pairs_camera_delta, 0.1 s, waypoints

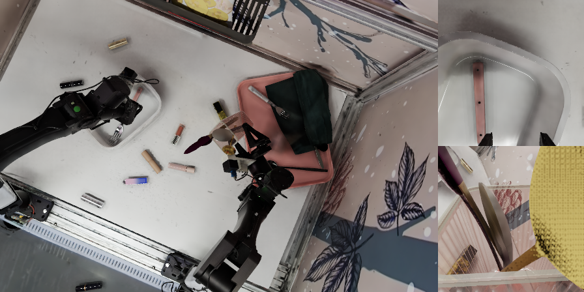R 58 -35 973, -50 -85 17, 56 -47 -69, 67. L -261 -123 1027, 31 -18 93, 87 45 -20, 37. Camera 1115, 0 -9 -100

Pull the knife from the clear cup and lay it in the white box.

R: position x=+0 y=+0 z=+0 rotation rx=+0.4 ry=+0.3 rz=-0.2 grip=-41 | L: position x=+53 y=+52 z=-42 rotation rx=-29.8 ry=+14.1 rz=+5.2 grip=+10
